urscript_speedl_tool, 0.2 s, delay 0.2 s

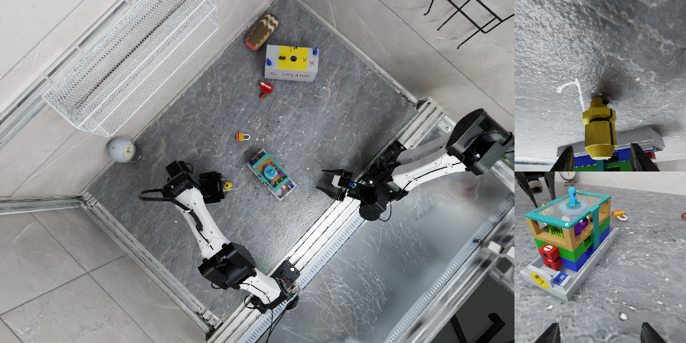R 229 856 34, -89 32 33, 35 0 94, 60. L -122 871 13, 46 89 8, -15 -2 99, 43. Camera 928, 0 100 7, 100 0 0

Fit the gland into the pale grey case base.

speedl(in_tool([0.000, 0.000, 0.000, 0.00, 0.00, 0.00]), a=5) # right
rq_move(97) # right
speedl(in_tool([-0.001, -0.002, 0.015, 0.00, 0.00, 0.00]), a=5) # left
rq_move(144) # left
